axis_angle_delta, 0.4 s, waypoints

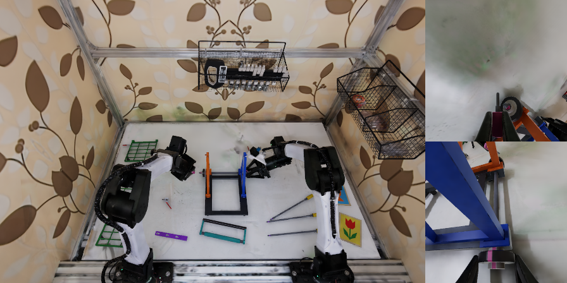R 403 -97 23, -12 87 -48, 96 -1 -26, 38. L 393 160 52, 31 -33 -89, 69 -57 45, 11. Camera -130 63 898, 63 0 -77, 0 -100 0

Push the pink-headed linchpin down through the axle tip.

right position: 0.0 0.0 0.0; rotation: 0.08 0.98 -0.16 0.2; gripper: 3.6
left position: -1.3 -2.2 2.7; rotation: -0.46 0.73 0.51 37.5; gripper: 0.0
